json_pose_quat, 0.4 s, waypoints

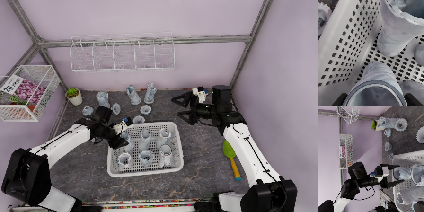R 333 -135 324, 42 86 -29, -3 -31 -95, 88. L 312 122 115, 23 -46 -86, -88 -47 2, 59. Camera -116 -50 876, 64 -1 -77, -3 -100 -1
{"right": {"position": [0.333, -0.135, 0.324], "rotation": [0.571, -0.792, 0.141, -0.165], "gripper": 0.088}, "left": {"position": [0.312, 0.122, 0.115], "rotation": [0.146, 0.827, -0.494, 0.226], "gripper": 0.059}}

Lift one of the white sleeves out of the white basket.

{"right": {"position": [0.334, -0.136, 0.324], "rotation": [0.572, -0.792, 0.141, -0.163], "gripper": 0.089}, "left": {"position": [0.308, 0.122, 0.116], "rotation": [0.146, 0.830, -0.496, 0.208], "gripper": 0.018}}
